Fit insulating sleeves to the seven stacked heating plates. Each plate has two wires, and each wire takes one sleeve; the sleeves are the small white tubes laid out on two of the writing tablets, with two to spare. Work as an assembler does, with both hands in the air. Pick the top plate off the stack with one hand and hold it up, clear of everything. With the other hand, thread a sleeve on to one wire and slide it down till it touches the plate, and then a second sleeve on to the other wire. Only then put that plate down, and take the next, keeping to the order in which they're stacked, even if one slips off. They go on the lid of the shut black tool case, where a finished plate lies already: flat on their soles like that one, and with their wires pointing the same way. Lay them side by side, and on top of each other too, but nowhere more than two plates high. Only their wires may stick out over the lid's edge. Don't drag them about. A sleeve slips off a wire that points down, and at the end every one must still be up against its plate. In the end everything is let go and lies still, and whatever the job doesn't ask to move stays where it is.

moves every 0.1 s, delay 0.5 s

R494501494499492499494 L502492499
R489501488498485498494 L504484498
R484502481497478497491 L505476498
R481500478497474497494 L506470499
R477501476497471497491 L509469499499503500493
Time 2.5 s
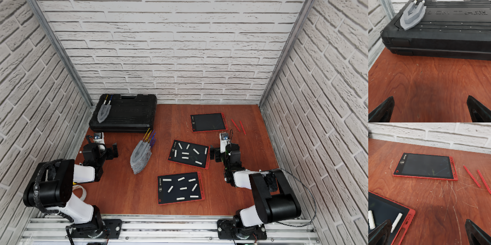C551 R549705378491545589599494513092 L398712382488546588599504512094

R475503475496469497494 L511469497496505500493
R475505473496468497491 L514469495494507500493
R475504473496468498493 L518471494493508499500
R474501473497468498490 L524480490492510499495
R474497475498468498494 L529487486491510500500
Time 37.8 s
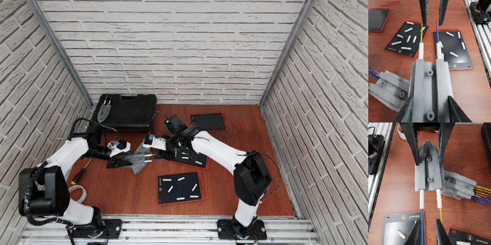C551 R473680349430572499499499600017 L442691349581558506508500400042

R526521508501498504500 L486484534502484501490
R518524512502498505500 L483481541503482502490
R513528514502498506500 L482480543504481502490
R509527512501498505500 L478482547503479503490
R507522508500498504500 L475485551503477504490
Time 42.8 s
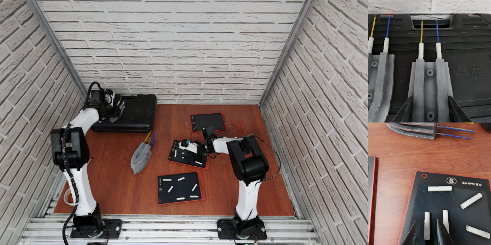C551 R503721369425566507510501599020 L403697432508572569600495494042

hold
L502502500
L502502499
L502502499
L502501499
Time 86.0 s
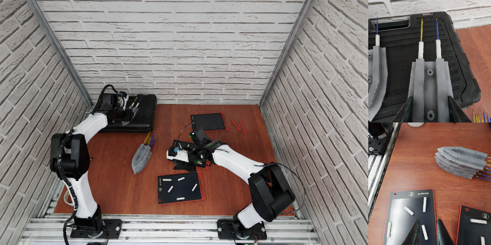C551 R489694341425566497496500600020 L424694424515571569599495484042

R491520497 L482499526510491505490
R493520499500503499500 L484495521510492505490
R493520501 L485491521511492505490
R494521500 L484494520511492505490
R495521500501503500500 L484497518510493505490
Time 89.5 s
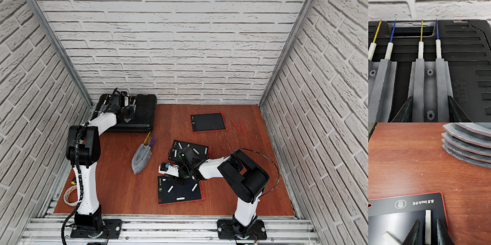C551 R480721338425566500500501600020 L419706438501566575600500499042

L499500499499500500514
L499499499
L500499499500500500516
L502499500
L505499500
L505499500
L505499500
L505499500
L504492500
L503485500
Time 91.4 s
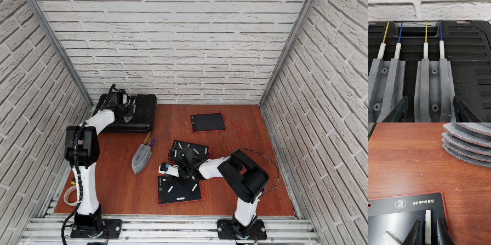C551 R480721338425566500500501600020 L417698435499568573600501500057

L517483471505507500500
L518475475508507499500
L518476474509507499500
L520483464507507499500
L517483474507507499500
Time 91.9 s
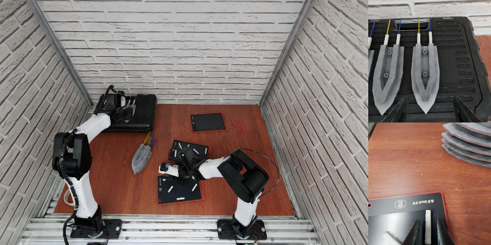C551 R480721338425566500500501600020 L422695419503571570600501495057

L517485476507507499500
L516488474507507498500
L519494464506507499500
L517490474506506499500
L517490476507506498500
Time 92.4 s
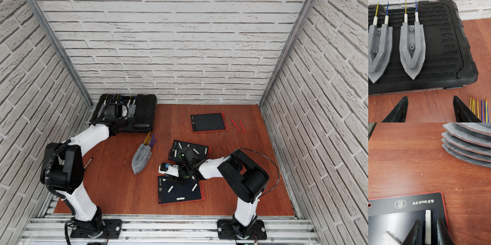C551 R480721338425566500500501600020 L428694405507571570599501488057

L515493476508506498500
L517500466506506498500
L515495475506505498500
L515493478507505498500
L514495476507504498500
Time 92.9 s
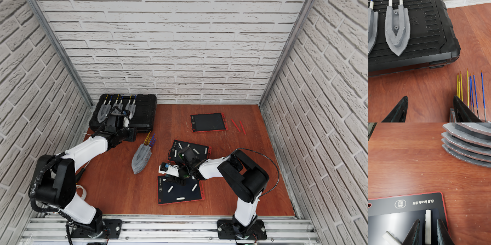C551 R480721338425566500500501600020 L433696393512570570598501482057

L516500469506505498500
L512498476506503498500
L510495482506502498500
L508494487506501498500
L508494487506501498500
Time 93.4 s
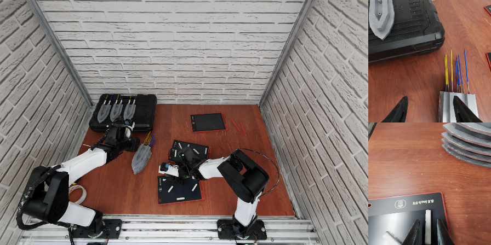C551 R480721338425566500500501600020 L438701379518569570597501475057

L507494488505501498500
L505494491505501498500
L505493493505500498500
L504494495505500498500
L505493495505500498500
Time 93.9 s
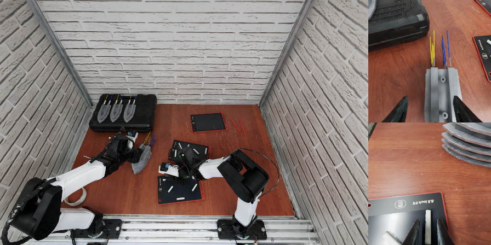C551 R480721338425566500500501600020 L442704369521569569595501469057

L504493495504500498500
L504493495504500497500
L503492497504500497500
L502493499504500498500
L502492501504500498500
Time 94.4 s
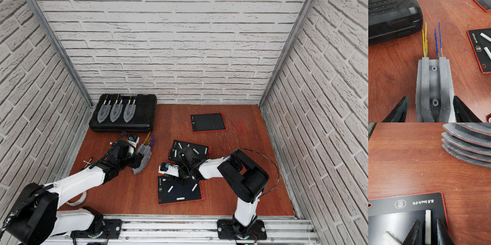C551 R480721338425566500500501600020 L443706364523569569595502467057

L502492502504500498500
L502492502504499498500
L502492502504499498500
L502492502504500498500
L501494502
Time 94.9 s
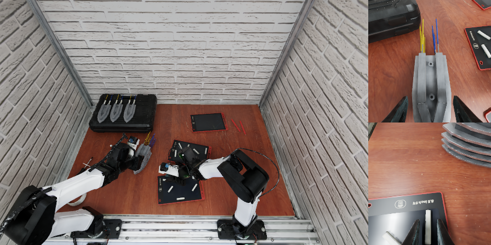C551 R480721338425566500500501600021 L444706363523568569594501467057

L500497501
hold
hold
hold
R500502500 L501503504
R500505499 L503506509
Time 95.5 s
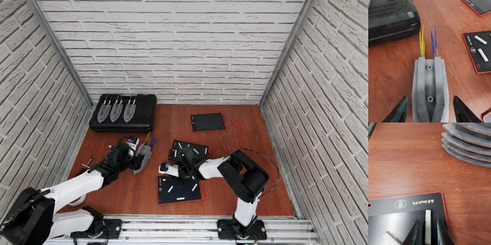C551 R480721338425566500500501600021 L445704363525565572594501467057

R500504499 L503506508
R500504500 L504509507
R500503500 L504507507500500500500
R500504500 L504508508
R500504499 L503509507
R501504499 L501509505
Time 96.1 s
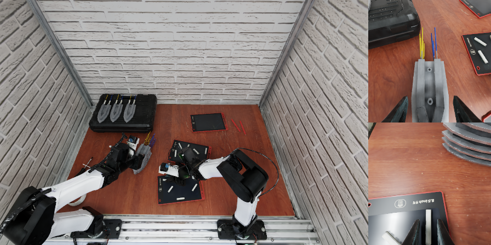C551 R480722338425566499500502600021 L445706364525565571594501467057

R501505499 L501509503
R501506498 L500511502
R501505498 L500510501
R501503498 L500507501
R501501499 L500504501
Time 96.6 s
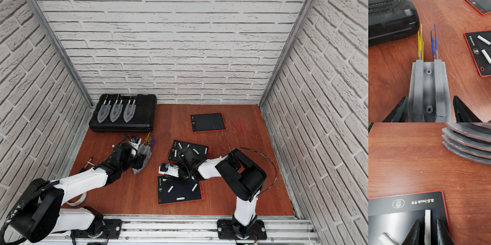C551 R479723338425566499500501600021 L446708366525565572594500467057

R501501498 L500504501
R501502498 L500505500
R501501498 L500505500
R500500499 L500505500
L500503500
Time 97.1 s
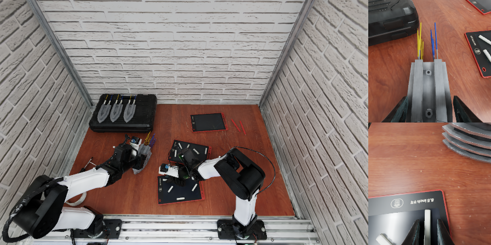C551 R479724338425566499500501600021 L446709367525564572594500467057

hold
hold
hold
R500502499500500500493 L500500500500500500488
R500503500500500500493 L500500500500500500488
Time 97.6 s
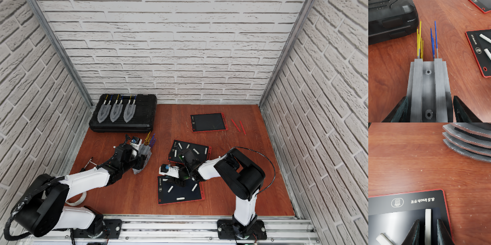C551 R480724338425566500500501600021 L446711367525565572594500467057

R500503500500500500482 L500500500500500500460
R500503500500500500486 L500500500500500500460
R501503500 L500500500500500500460
R501503500 L501500500500500500460
R501503500 L501500500500500500460
